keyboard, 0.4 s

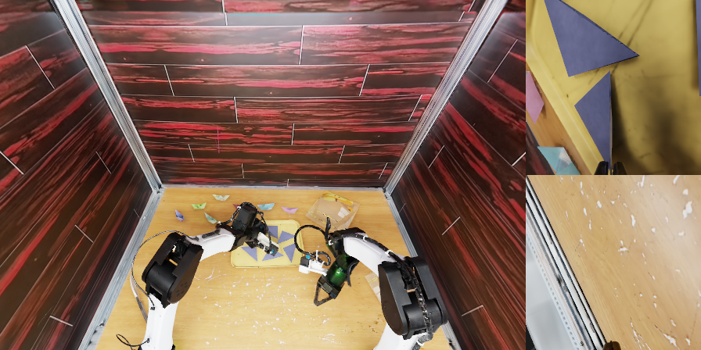R 166 806 231, -53 69 -50, 46 72 51, 0. L -1 850 506, 50 72 47, -53 69 -50, 2. Camera 888, -1 71 70, 100 1 0

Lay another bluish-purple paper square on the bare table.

L> r1 x1
